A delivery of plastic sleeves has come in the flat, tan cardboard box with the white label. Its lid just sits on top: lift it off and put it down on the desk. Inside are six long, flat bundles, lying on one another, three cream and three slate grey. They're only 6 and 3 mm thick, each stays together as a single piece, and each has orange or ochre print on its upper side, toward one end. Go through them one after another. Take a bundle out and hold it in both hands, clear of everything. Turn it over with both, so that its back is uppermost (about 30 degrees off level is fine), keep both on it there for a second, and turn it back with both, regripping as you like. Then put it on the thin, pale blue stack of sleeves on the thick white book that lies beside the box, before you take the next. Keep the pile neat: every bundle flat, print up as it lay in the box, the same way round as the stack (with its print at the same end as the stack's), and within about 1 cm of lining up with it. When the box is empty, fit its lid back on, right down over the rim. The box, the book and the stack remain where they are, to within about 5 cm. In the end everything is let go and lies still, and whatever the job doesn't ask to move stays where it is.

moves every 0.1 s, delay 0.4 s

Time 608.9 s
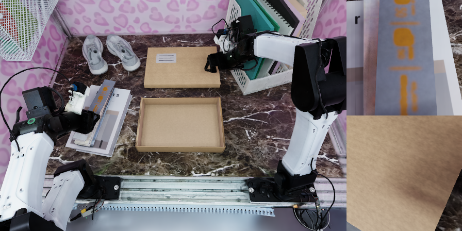C561 R533655396459584536589528535089 L424650341519577560596498472044

L489502508504496504500
L489504506501496503500
L490505505499496502500
L490504505498496502500
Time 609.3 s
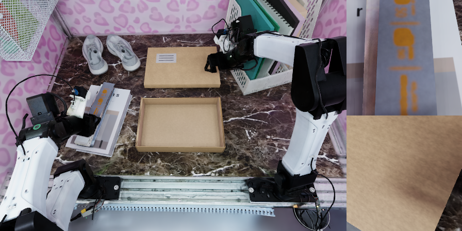C561 R533655396459584536589528535089 L424654341518576563596500473044

L490502505498496502500
L490500505500496503500
L490498505501496503500
L490498504500496503500
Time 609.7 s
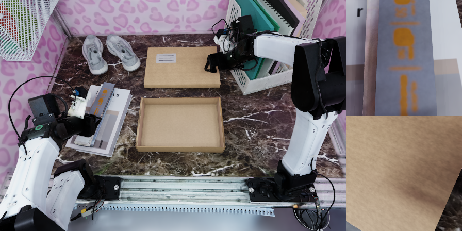C561 R533655396459584536589528535089 L424655342518576562596499473044

L490498504500496503500
L491498504500496502500
L493498503500497502500
L495498502
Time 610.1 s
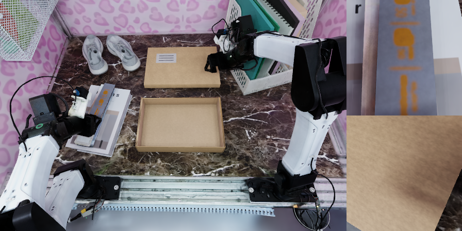C561 R533655396459584536589528535089 L424656342518577561596499473044

L497498501
L499497501
L500497501
L501497501
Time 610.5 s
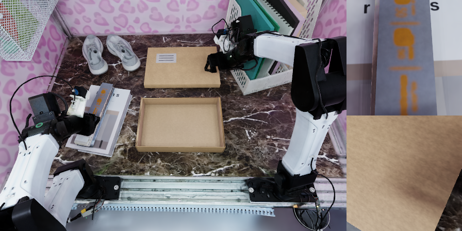C561 R533655396459584536589528535089 L422656343515577562597501476044

L502499500
L502500500
L502500500
L502500500
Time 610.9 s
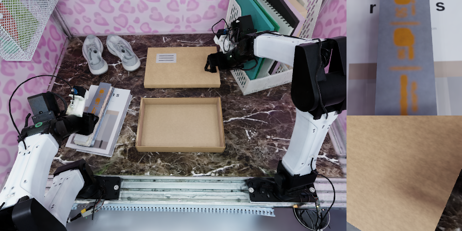C561 R533655396459584536589528535089 L421656343513577562597502477044

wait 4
L501500500500500499524
L501500500500500499524
L501500500500500499516
hold
hold
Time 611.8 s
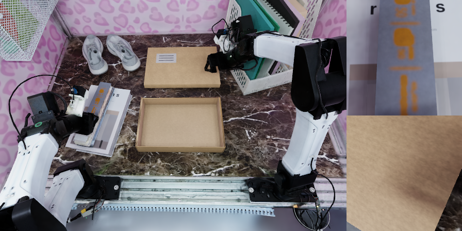C561 R533655396459584536589528535089 L421656343513577562597502477052

hold
L500489500508500503500
L500477500515500506500
L509473509515501505522
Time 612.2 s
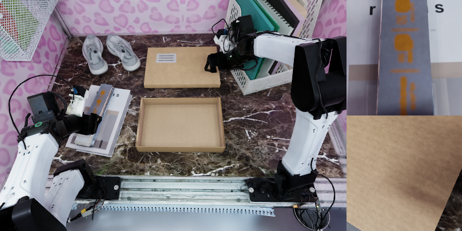C561 R533655396459584536589528535089 L421656343514577562597501477067

L518478517511502503522
L530493531498503498512
L531494545492501496500
L532489557492499495500
L532487561493497494500
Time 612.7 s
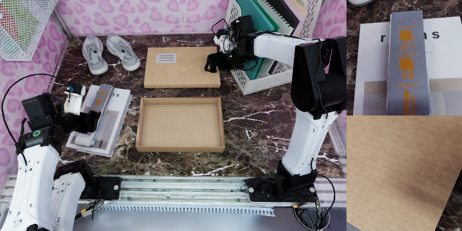C561 R533655396459584536589528535089 L425647345515567573596508473088

L534487559494498494500
L536486558493499493500
L538489557492500493500
L540494552489502493500
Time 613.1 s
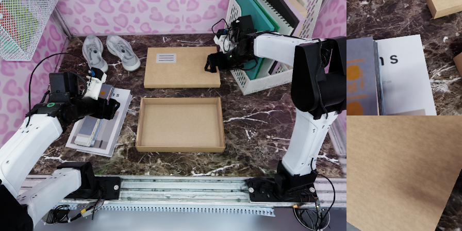C561 R533655396459584536589528535089 L438648356524577560594498465088

L541499546487503492500
L541503542486504492500
L532515534487503494500
L524524527489503496500
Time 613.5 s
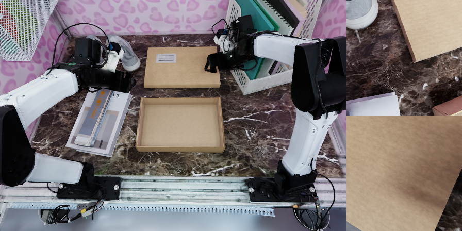C561 R533655396459584536589528535089 L452644376531580552592488463088

L512532516491502498500
L506532512494501499500
L503530510497500500500
L501526514
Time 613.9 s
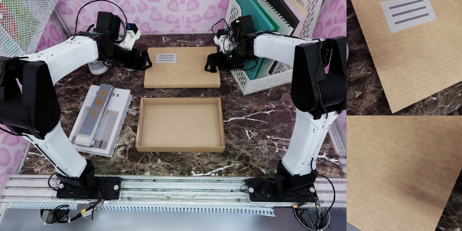C561 R533655396459584536589528535089 L465645394540582541589476461088

L501516513
L500508510
L500502507
L500500505
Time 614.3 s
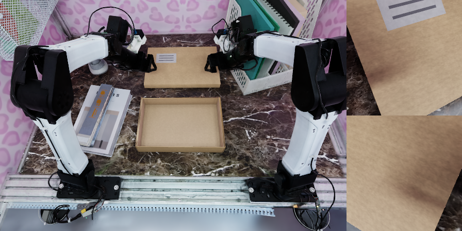C561 R533655396459584536589528535089 L467655396541585534589473462088

L500501504
L500502503
L500502503
L499502502
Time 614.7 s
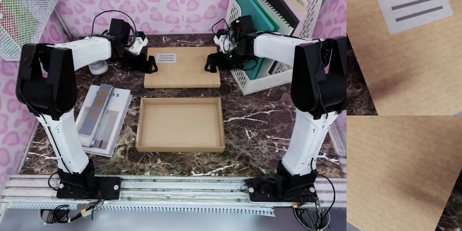C561 R533655396459584536589528535089 L467657398541584535588473462088

L499503501
L499503500
hold
hold
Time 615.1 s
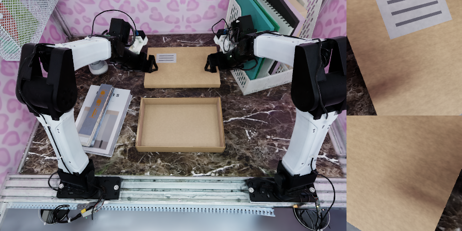C561 R533655396459584536589528535089 L468657399541584536588473462088

hold
R497514501500499500500 L502515499500501500500
R494528501 L506529499
R495536501 L505537498
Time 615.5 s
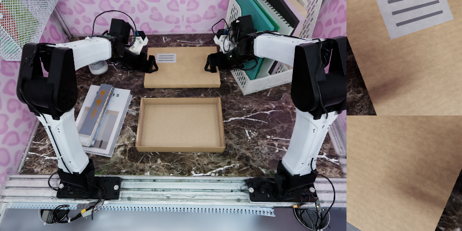C561 R533655396459584536589528535089 L468657399541584536588473462088

R496543498 L503539495
R495539498498499499500 L504525496499502500500
R495530498 L504512498
R492520499499498499500 L508505498
R490517498499497499500 L511503496500503500500
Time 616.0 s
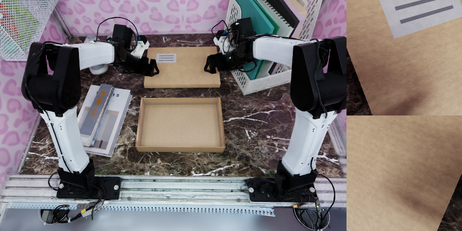C561 R533659396459583538589528536089 L468666399541584535588473462088

R488518497498497499500 L514505494499504500500
R486518497498497499500 L514505494499504500500
R489517492498497499500 L509503491499503500500
R492514487498497499500 L506501488
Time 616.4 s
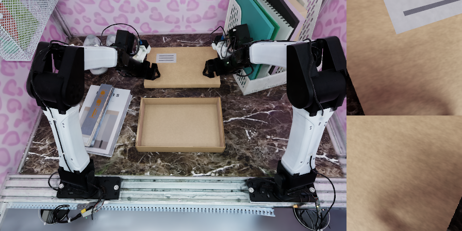C561 R531662397459583538589528537089 L469668400542583536588473461088

R492514482498497500500 L504500482
R492513475498496500500 L504500475
R491511471497495500500 L503496472500503499500
R490509469496495500500 L503496470499503500500
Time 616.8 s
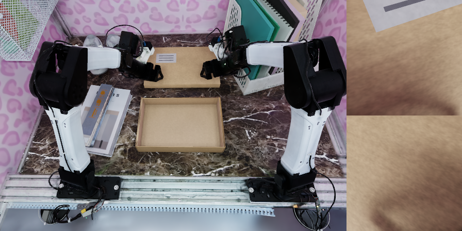C561 R529664396459583537588527538089 L472669398542584535587473459088

R490504477498496501500 L502496474499503499500
R491501483499496502500 L503496478499502499500
R495500489500498502500 L500495484
R500500493 L496495488499500499500
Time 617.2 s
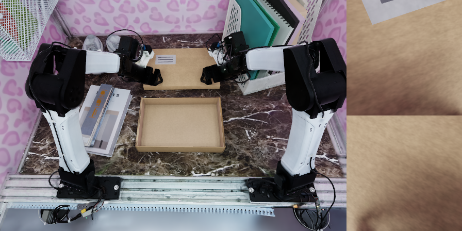C561 R529667390460584535588526539089 L471670393542584535587474458088

R504500497500500502500 L492495491499499499500
R507500502500502502500 L487495494499498499500
R505500508 L490495500
R504500511 L492495504
